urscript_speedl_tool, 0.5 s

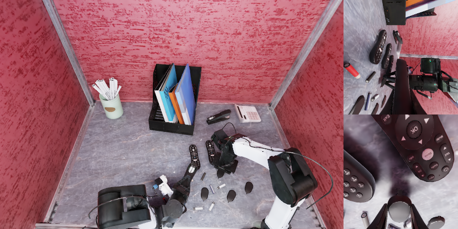R 255 879 392, 1 100 -2, 88 -2 -47, 33. L 79 800 315, 46 12 88, 5 -99 11, 20. Camera 910, 1 76 65, 100 -1 0

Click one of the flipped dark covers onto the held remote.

speedl(in_tool([-0.097, -0.138, -0.206, 0.01, -0.25, -0.02]), a=5) # right
rq_move(255) # right
speedl(in_tool([0.000, 0.000, 0.000, 0.00, 0.00, 0.00]), a=5) # left
rq_move(255) # left
